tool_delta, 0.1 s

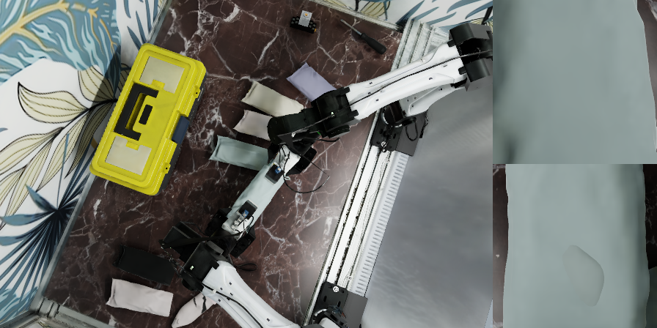R 85 812 88, -33 83 -44, -80 0 60, 52. L -16 826 -49, 39 80 45, 79 -3 -61, 64. Camera 909, 0 99 11, 100 0 0

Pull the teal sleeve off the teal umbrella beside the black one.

R479498486500500501459 L471495469502500501459
